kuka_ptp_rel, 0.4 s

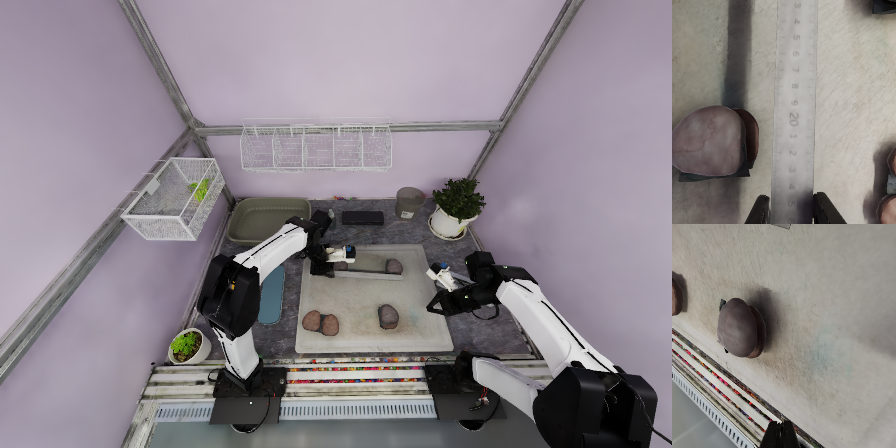R joints -7 67 45 -71 -33 -23, 169 -233 116, 4 55 -84, 26 -81 -52, 0. L joints -28 107 84 -60 21 60, 302 73 106, -8 -38 -92, -100 0 9, 25. Camera -52 57 795, 63 0 -77, -1 -100 -1

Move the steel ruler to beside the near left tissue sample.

L: PTP_REL {A1 1.52, A2 -8.19, A3 -12.46, A4 3.89, A5 0.21, A6 1.30}
L: GRIP(9.8)
